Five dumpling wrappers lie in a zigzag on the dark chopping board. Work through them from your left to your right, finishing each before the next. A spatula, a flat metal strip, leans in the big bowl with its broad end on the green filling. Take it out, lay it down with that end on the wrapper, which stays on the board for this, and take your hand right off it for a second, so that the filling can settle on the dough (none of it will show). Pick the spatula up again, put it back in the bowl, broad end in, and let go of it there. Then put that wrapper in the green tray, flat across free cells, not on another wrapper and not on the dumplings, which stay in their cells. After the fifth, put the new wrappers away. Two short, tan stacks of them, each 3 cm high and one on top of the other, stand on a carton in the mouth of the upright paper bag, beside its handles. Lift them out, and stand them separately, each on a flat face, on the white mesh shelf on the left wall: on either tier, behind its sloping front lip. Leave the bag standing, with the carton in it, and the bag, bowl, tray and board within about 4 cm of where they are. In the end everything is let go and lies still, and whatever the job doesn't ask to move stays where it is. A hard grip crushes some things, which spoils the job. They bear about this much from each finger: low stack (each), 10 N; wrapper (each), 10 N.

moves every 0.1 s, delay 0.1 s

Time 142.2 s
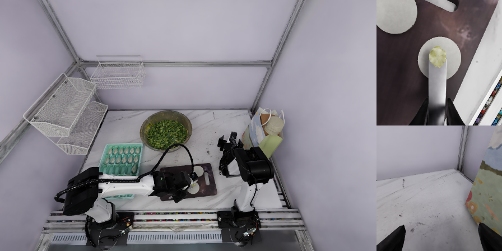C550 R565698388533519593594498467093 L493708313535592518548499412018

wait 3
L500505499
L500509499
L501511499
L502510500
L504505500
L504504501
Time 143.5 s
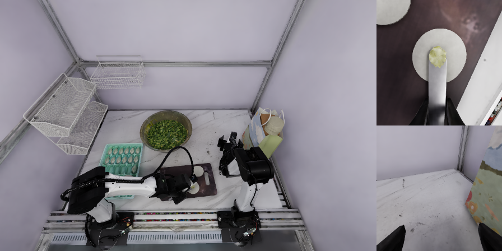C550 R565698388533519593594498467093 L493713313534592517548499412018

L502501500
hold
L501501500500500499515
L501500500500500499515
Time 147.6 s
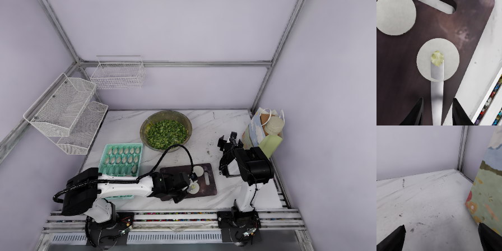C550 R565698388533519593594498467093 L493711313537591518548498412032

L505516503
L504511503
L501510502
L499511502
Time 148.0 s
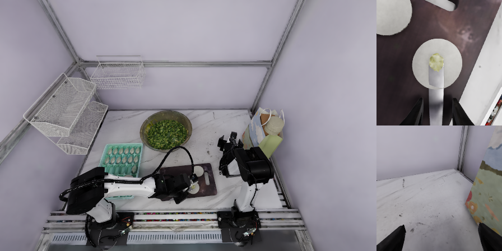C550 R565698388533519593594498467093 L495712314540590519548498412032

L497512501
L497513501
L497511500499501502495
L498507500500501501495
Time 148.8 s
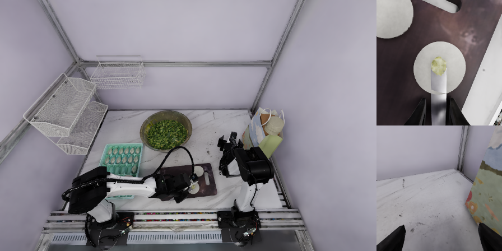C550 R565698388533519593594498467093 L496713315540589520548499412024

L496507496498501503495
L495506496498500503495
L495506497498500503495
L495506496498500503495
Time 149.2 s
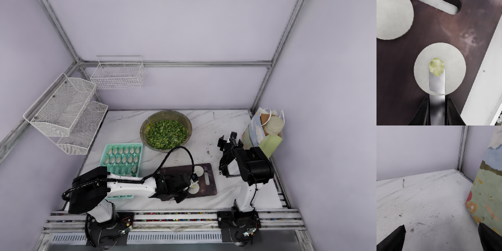C550 R565698388533519593594498467093 L496713315540589521548499412019

L495506496498500503495
L495506496498500503495
L495498496498500503507
L495491497498500503500
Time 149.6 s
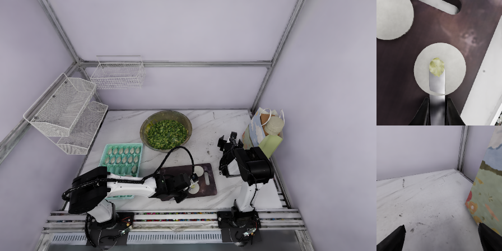C550 R565698388533519593594498467093 L496713315540589521548499412019

L495484497498500503500
L496477497
L498474498
L501472500
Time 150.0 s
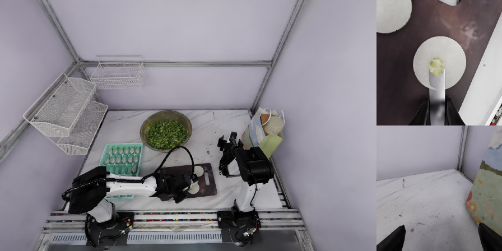C550 R565698388533519593594498467093 L493713314535592517547499412019

L504472501502500496500
L507473502502500494500
L510473504503500493500
L512473504503500492500
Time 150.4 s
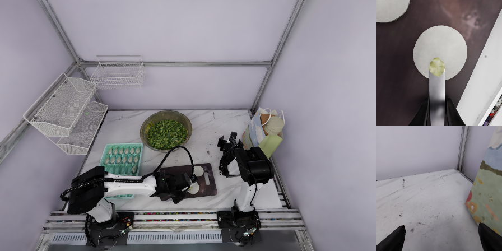C550 R565698388533519593594498467093 L491713313532593516547499412019

L512473504503499492500
L512473504503499492500
L513475505503499492500
L511482505503499493500
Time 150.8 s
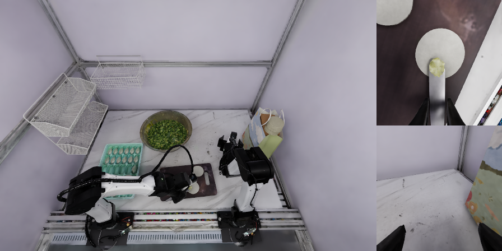C550 R565698388533519593594498467093 L493708313535592517547498412019

L506492503502499497500
L503499502
L502500502
L502500503
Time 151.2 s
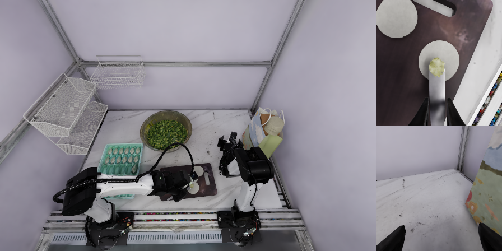C550 R565698388533519593594498467093 L494706314537591518547498412019

L502500503
L502500502
L502500502
hold
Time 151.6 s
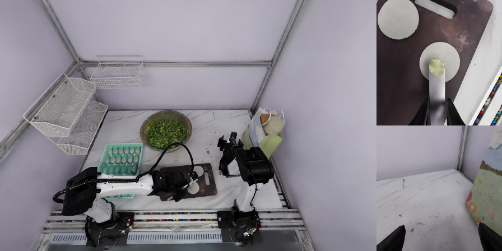C550 R565698388533519593594498467093 L494706314538591519548498412019

hold
L500502500
L499503499
L499503499
L497493503499500501500
L494482506498499502500
L489465513497497504500
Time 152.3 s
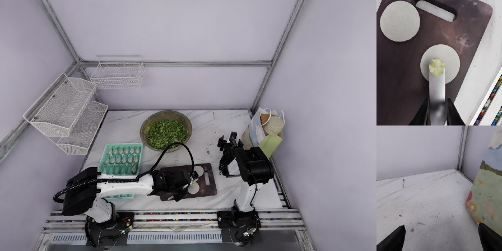C550 R565698388533519593594498467093 L495704315538590519548499412019

L483454517496496505500
L472448524495496507500
L463448526493496509500
L458461525492497511500
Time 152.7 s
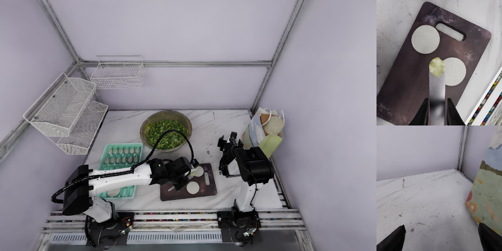C550 R565698388533519593594498467093 L493688326535591522556499417019

L457474522491498511500
L458487517490499511500
L468498507491501510500
L472503509491501509500
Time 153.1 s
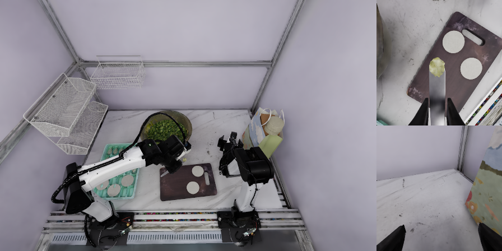C550 R565698388533519593594498467093 L483678338528593522562500422019

L472504514491501508500
L470502523491500507500
L475501517493500505500
L476503515493501504500
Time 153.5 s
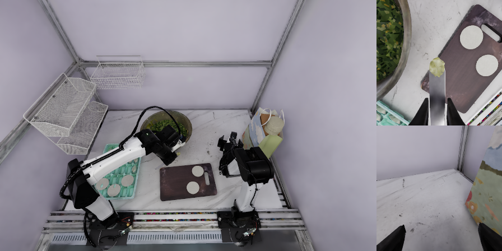C550 R565698388533519593594498467093 L476677347522596520566501425019

L475504515492501504500
L473504522491500504500
L477504517493500504500
L478504514492501504500
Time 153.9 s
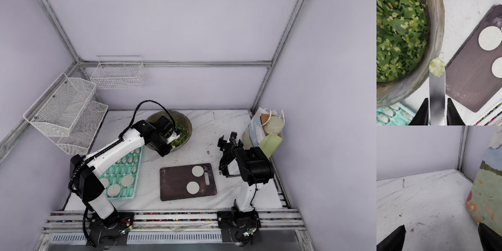C550 R565698388533519593594498467093 L468677357518597518569500427019

L477504514492501504500
L475502522492500504500
L477504515492499503500
L477507513491499504500
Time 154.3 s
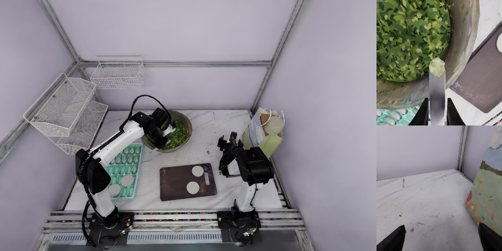C550 R565698388533519593594498467093 L463677365515598516570501429019

L477510513491499504500
L474511520490498504500
L477511513491499503500
L479517509490499504500
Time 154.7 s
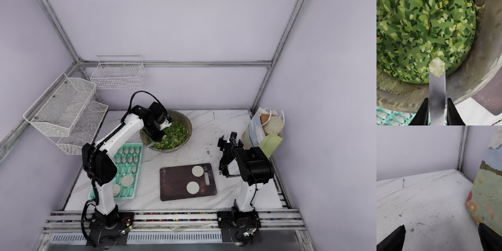C550 R565698388533519593594498467093 L456680376510599513574501433019

L483521504490500505500
L485522506490499505500
L486520503491499504500
L486518499491499503500
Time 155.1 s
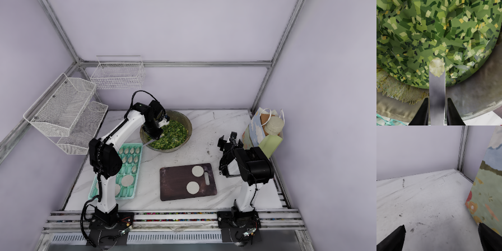C550 R565698388533519593594498467093 L453686380507599508575500434019

L489516495492500503500
L492515494493500503500
L493515494493500503500
L492514494494500503500
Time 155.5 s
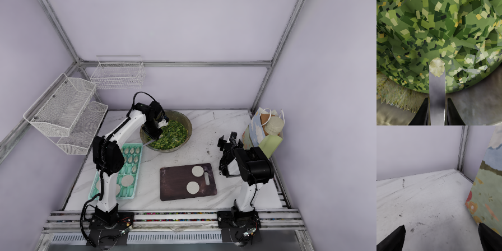C550 R565698388533519593594498467093 L452689381505600505576499435019

L493511494494500502500
L493511493495500502500
L493512493494500502500
L493514493494500502500
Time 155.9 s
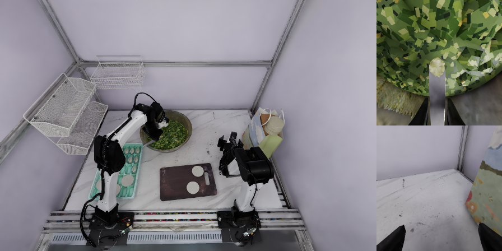C550 R565698388533519593594498467093 L451691382504600505576500435019

L493515491493500502500
L493513491494500502500
L493512490494500502500
L493511489494500502500
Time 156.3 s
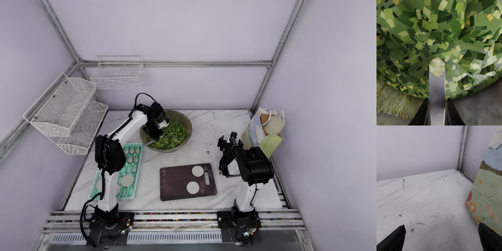C550 R565698388533519593594498467093 L451692382504600504576500435019

L493510489494500502500
L493509489494500502528
L493508489494500502528
L494506490494500502517
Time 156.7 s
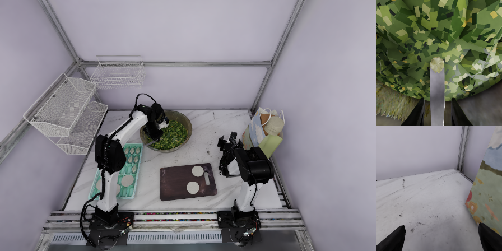C550 R565698388533519593594498467093 L451694382503600503576499435046

L495504492495500501500
L497503494496500501500
L499503496
L501502497
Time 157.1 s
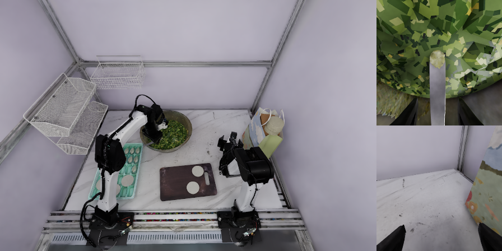C550 R565698388533519593594498467093 L449694380502600500577498436046

hold
hold
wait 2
L501489501501501499500
L501478501502500498500
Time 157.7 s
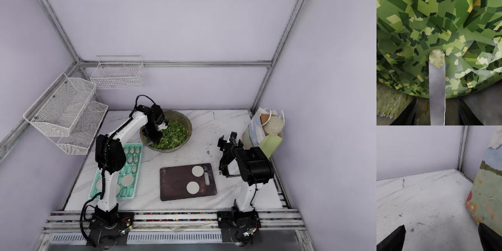C550 R565698388533519593594498467093 L449695380501600499577498436046

L513467490504500497500
L524461478505500496500
L531463467504500496500
L536462462505500496500
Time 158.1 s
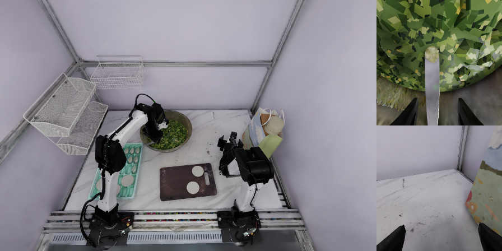C550 R565698388533519593594498467093 L454689376502600500575498434046

L533465463505498496500
L521475475504496496500
L520481475503495497512
L522483473502496498512
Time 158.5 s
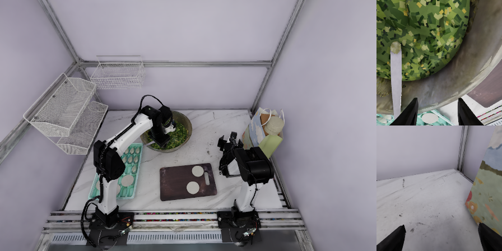C550 R565698388533519593594498467093 L463683366503600501574498433051

L527482468503496498507
L523482474503497497500
L522483473503496497508
L522485473503496497508
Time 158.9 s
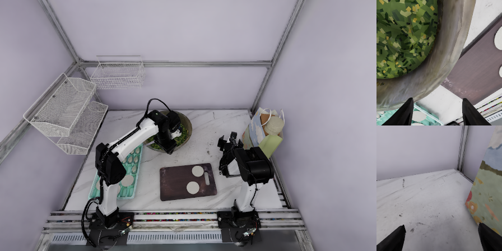C550 R565698388533519593594498467093 L472682357503600501574498433060

L526486468503496498500
L521486473503497498500
L521488474503496498508
L521489475504495498508
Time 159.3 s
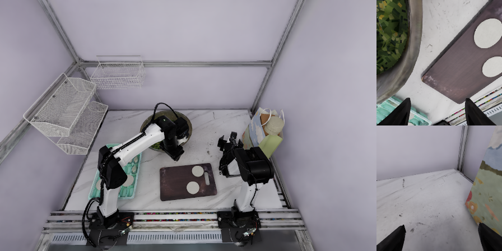C550 R565698388533519593594498467093 L480682348503600500574498432068

L524491471504495498505
L519491476503496498500
L520496477503496498508
L521502479503496498507
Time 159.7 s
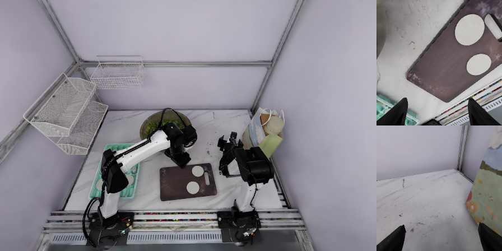C550 R565698388533519593594498467093 L487682339503600500574498433075

L525507476503496498500
L521506480503497498500
L521513483502496499500
L521521485501496500500
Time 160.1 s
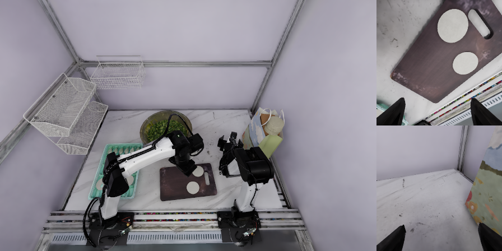C550 R565698388533519593594498467093 L493685330503600500574498433079

L523529483500496501500
L519523486501497501500
L518524487501497500500
L516522491501497499500
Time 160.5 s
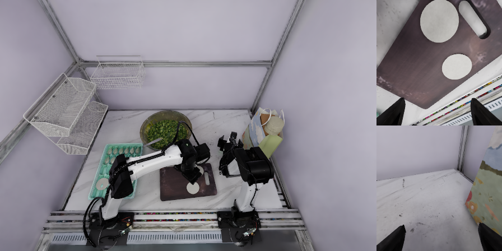C550 R565698388533519593594498467093 L498693325500600498575499434079

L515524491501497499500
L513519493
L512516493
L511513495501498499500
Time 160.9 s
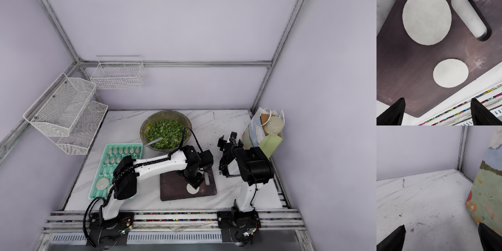C550 R565698388533519593594498467093 L501700322499600498576499434079

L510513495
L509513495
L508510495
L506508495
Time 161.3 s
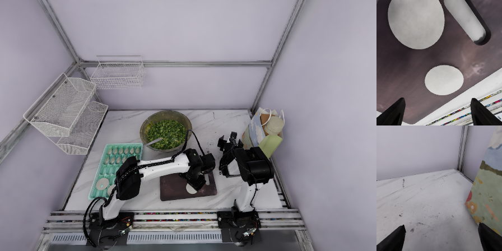C550 R565698388533519593594498467093 L503704321499600498576499435079

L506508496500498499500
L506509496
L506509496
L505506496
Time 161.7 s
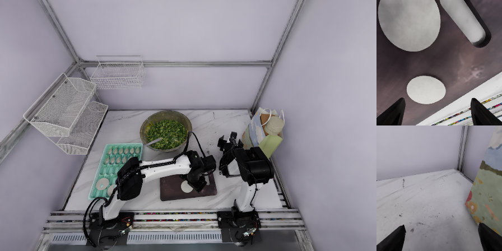C550 R565698388533519593594498467093 L504706321499600498576499435079

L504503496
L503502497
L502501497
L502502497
